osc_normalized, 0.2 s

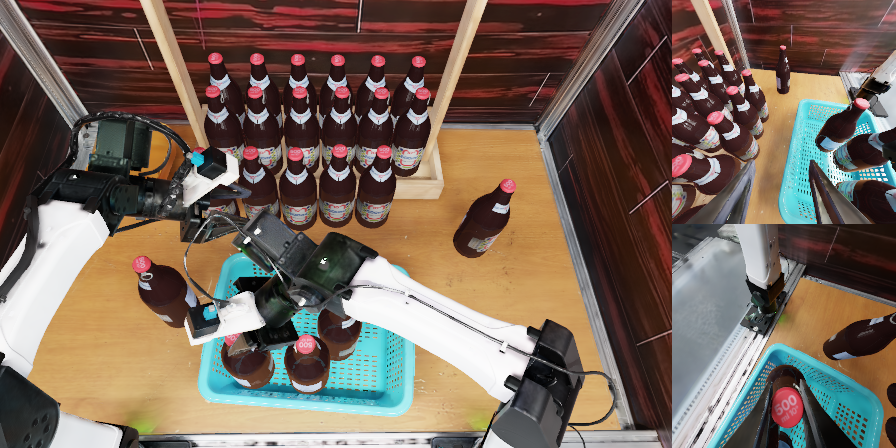R 154 113 226, -30 65 -70, 91 42 0, 29. L 343 107 277, 15 -88 -45, -99 -17 1, 55. Camera -7 -12 867, 48 -4 -88, -1 -100 3

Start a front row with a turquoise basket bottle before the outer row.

[0.022, -0.010, 0.093, -0.015, 0.000, -0.118, 1.00, 0.000, 0.000, 0.000, 0.000, 0.000, 0.000, -0.19]
